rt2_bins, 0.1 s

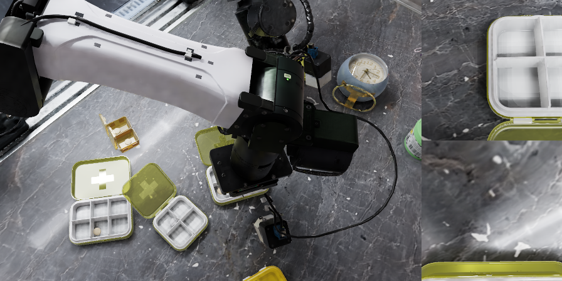R 387 -38 33, -5 -1 -100, -51 -86 3, 18. L 355 152 17, 73 -10 -68, -13 -99 0, 1. Camera 484 -221 569, -31 34 -89, 74 67 0

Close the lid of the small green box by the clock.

0 129 127 134 131 123 130 201 129 128 130 130 143 128 255
